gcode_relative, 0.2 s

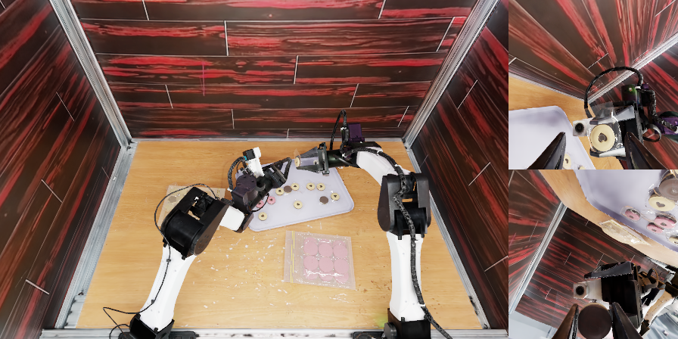R 508 -99 145, 6 97 -25, -87 -7 -49, 29. L 496 -43 157, 75 -65 12, -47 -39 79, 53. Camera -126 52 899, 63 0 -78, 0 -100 0

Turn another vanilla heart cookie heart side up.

T1 G91 G1 X0.6 Y0.1 Z-0.3 A-0.3 B-0.2 C0.1 S25.7
T2 G91 G1 X-0.8 Y-2.2 Z1.2 A-0.4 B0.0 C-0.2 S54.0
